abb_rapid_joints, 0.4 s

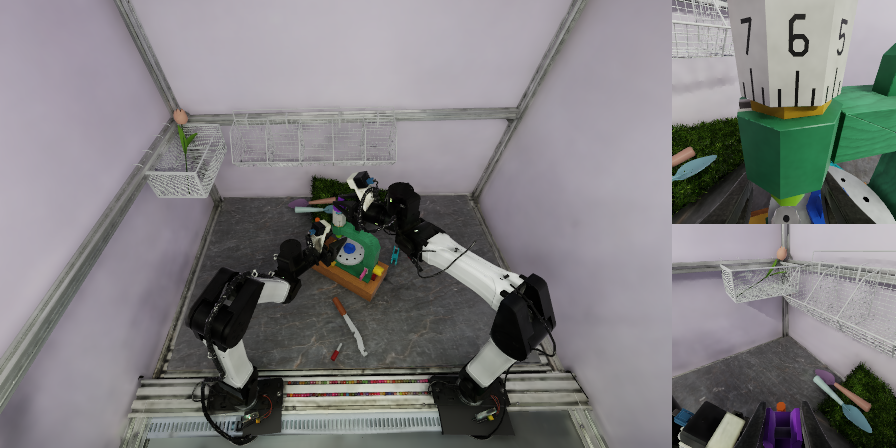R joints 35 96 81 8 -23 -3, 407 40 343, 55 83 -13, 83 -55 -2, 22. L joints -29 101 41 60 24 0, 403 46 191, 66 -75 -1, -75 -66 2, 46. Camera -113 59 888, 63 -1 -78, -2 -100 0
T_ROB_R: MoveAbsJ [35.2,95.8,80.8,7.8,-23.2,-2.7], vmax, fine, tool0;
T_ROB_R: g_MoveTo 21.7;
T_ROB_L: MoveAbsJ [-28.8,101.0,40.6,60.4,23.9,0.1], vmax, fine, tool0;
T_ROB_L: g_MoveTo 46.1;

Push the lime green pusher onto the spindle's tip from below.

T_ROB_R: MoveAbsJ [35.2,95.8,80.6,8.2,-23.2,-2.9], vmax, fine, tool0;
T_ROB_R: g_MoveTo 48.1;
T_ROB_L: MoveAbsJ [-28.8,100.8,40.6,60.4,23.9,0.3], vmax, fine, tool0;
T_ROB_L: g_MoveTo 46.5;
